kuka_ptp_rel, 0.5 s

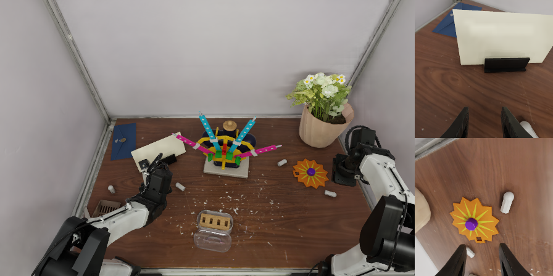R joints -18 89 68 -46 1 87, 336 -414 119, 32 -9 -94, -91 24 -33, 40. L joints -23 77 29 6 -33 -35, 340 262 82, 77 27 -58, 40 -91 11, 39. Camera -126 46 885, 65 1 -76, 0 -100 -2

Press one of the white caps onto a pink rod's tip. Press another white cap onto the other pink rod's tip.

R: PTP_REL {A1 -2.88, A2 4.62, A3 -1.77, A4 3.19, A5 -0.40, A6 0.36}
R: GRIP(40.3)
L: PTP_REL {A1 25.29, A2 -2.01, A3 4.14, A4 -8.55, A5 8.47, A6 7.04}
L: GRIP(39.4)
